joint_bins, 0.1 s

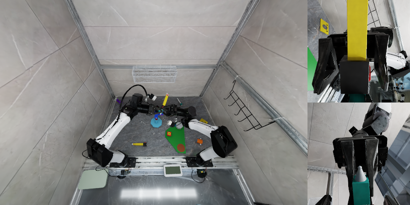R joints 27 89 48 68 -60 -86, 275 -5 362, 1 97 24, -36 -22 91, 67. L joints -27 80 78 -31 59 -36, 256 16 365, 0 -97 -26, -42 -23 88, 16. Camera -122 65 910, 65 -1 -76, -1 -100 0

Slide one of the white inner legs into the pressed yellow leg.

128 128 128 128 128 128 182 128 128 128 129 128 128 0
